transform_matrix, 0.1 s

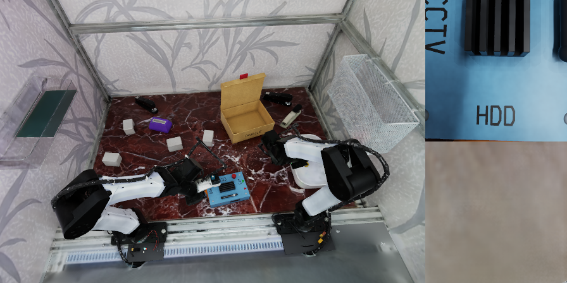R 250 -375 99, 31 -85 -43, 93 17 33, 24. L 131 62 29, 10 -48 -87, -98 -19 -1, 22. Camera -199 32 872, 57 -2 -82, -6 -100 -2
right matrix: 0.203 0.929 0.309 0.250 0.503 0.172 -0.847 -0.375 -0.840 0.327 -0.433 0.099; gripper: 0.024
left matrix: 0.161 -0.982 0.103 0.131 -0.855 -0.191 -0.482 0.062 0.493 -0.011 -0.870 0.029; gripper: 0.022

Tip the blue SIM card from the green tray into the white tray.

right matrix: 0.217 0.929 0.300 0.250 0.524 0.148 -0.839 -0.374 -0.823 0.340 -0.455 0.098; gripper: 0.020
left gripper: 0.000
